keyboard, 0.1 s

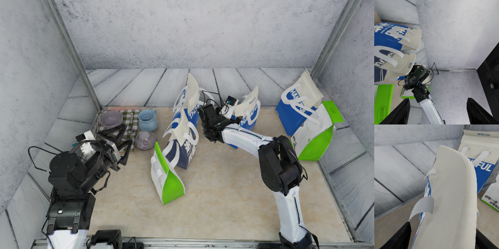R 203 671 651, 64 25 73, 75 -1 -66, 72. L -189 487 383, 48 1 88, 0 -100 1, 70. Camera 870, -1 75 66, 100 1 0

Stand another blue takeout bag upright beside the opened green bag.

R> s1 x15 L> x1
